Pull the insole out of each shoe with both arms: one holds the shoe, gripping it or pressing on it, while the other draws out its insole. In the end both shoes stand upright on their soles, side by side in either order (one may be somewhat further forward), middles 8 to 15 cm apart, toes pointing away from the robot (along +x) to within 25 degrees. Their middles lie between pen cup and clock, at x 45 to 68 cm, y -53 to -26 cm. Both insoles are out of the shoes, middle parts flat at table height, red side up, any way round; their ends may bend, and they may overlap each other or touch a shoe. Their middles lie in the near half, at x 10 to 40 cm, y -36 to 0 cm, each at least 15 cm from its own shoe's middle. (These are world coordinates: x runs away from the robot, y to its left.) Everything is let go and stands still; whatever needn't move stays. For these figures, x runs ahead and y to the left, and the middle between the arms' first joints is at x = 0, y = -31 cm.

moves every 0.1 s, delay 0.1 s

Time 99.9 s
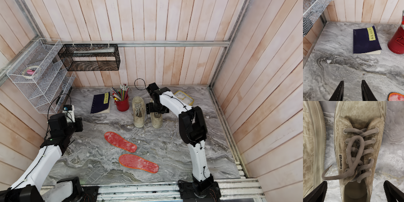C550 R514694391496596527600502509092 L400678367491552585599500510030

R545463474510502498500
R546476479510502498500
R541479485512501499500
R535477489514500499500
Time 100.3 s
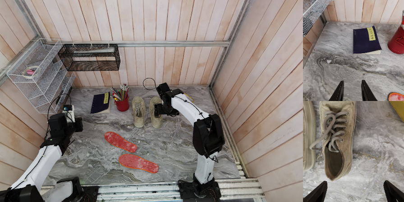C550 R528688381497596529600501506092 L400678367491552585599500510030

R529475493514499500500
R524475496514499500500
R517479500512499500500
R514483499510499500500
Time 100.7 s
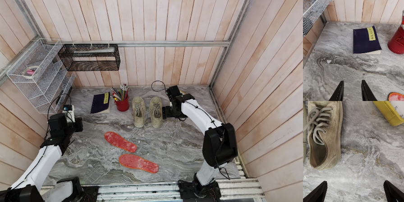C550 R536685378497594535600501506092 L400678367491552585599500510030

R512484499509499500500
R512484498509499500500
R510483499509500500500
R509483500509500500500
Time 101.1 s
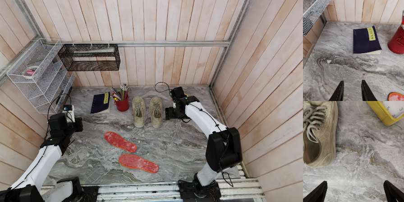C550 R540684376498593537600500507092 L400678367491552585599500510030

R508484500509500501500
R509485499508500501500
R508485499508500501500
R505485501508499500500
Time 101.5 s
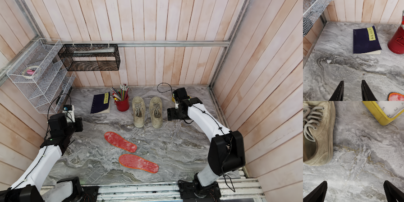C550 R543683375498592539600500507092 L400678367491552585599500510030

R502486502508499500500
R501487503507500500500
R501487503507500501500
R501487502507500501500
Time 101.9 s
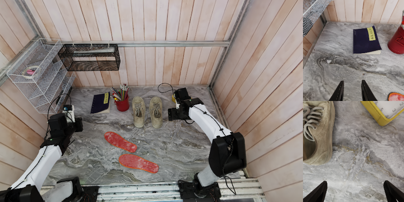C550 R543683375498592540600500507092 L400678367491552585599500510030

R501487502507500501500
R501488503506500501500
R501492503504500500500
R501498502
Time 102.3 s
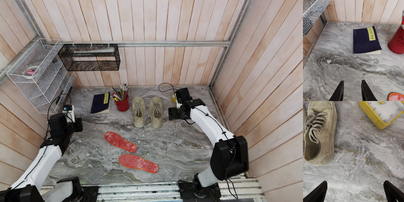C550 R543680375496589545600501508092 L400678367491552585599500510030

hold
hold
hold
hold
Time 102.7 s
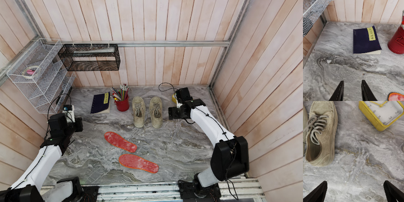C550 R543680376496589545600501508092 L400678367491552585599500510030

hold
hold
hold
hold
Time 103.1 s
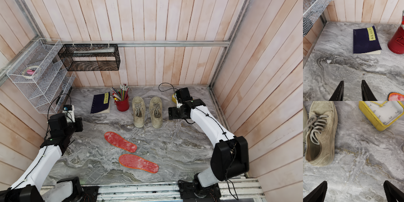C550 R543680375496589545600500508092 L400678367491552585599500510030

hold
hold
hold
hold
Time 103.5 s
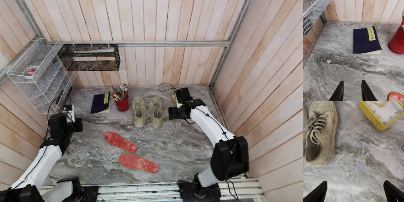C550 R543680375496589545600500508092 L400678367491552585599500510030

hold
hold
hold
hold
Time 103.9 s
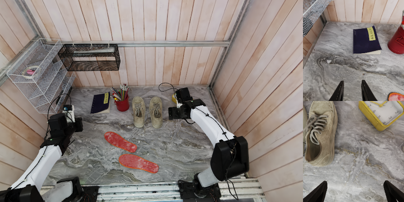C550 R543680376496589545600500508092 L400678367491552585599500510030

done
